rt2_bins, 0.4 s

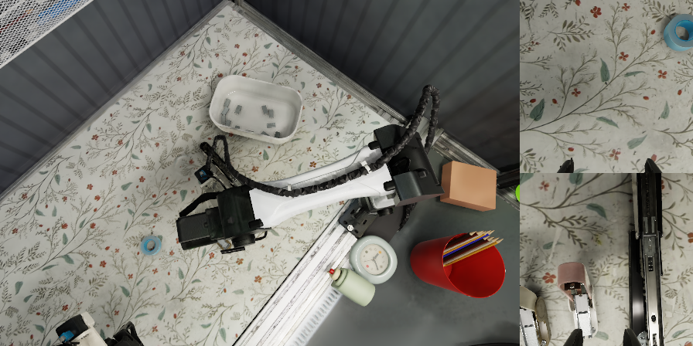R 254 -47 102, 31 -13 -94, -19 -98 8, 23. L 245 295 129, 48 -10 -87, -21 -98 0, 47. Camera 139 -8 760, 18 -21 -96, -76 -65 0

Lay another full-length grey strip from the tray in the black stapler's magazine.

0 154 100 128 133 131 94 191 128 128 128 128 128 128 128
